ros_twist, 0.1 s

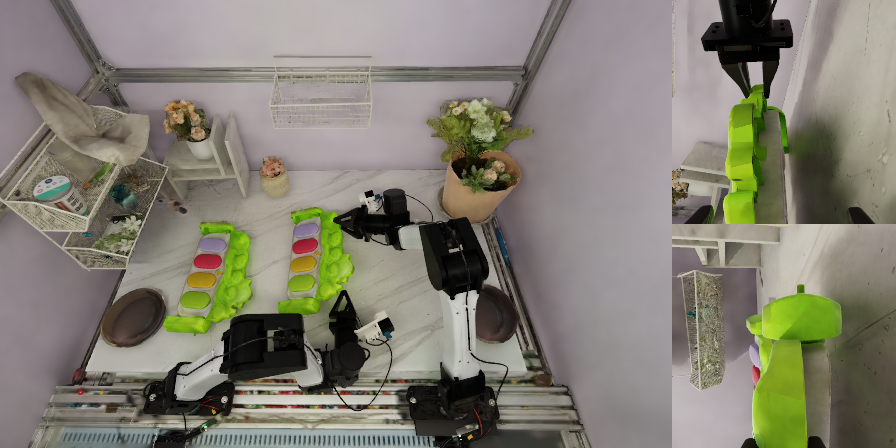R 461 -39 88, 25 93 -27, 0 -28 -96, 22. L 222 -62 65, 100 -2 -4, -5 -24 -97, 61. Camera -139 -46 894, 59 2 -81, 2 -100 -1

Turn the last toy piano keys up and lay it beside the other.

right_twist: {linear: {x: -0.002, y: 0.004, z: -0.002}, angular: {x: 0.00, y: 0.00, z: 0.00}}
right_gripper: {position: 0.008}
left_twist: {linear: {x: 0.004, y: 0.001, z: -0.001}, angular: {x: 0.00, y: 0.00, z: 0.00}}
left_gripper: {position: 0.062}
